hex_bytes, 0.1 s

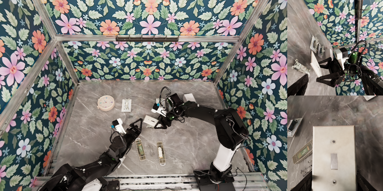R 97 835 430, -69 72 -9, 28 38 88, 66. L -18 736 375, 48 8 87, 29 -96 -7, 91. Camera 923, 1 79 61, 100 -2 0

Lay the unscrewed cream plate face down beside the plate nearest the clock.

84E7A07EB87187489EB908107E183F7C182C7AC00B
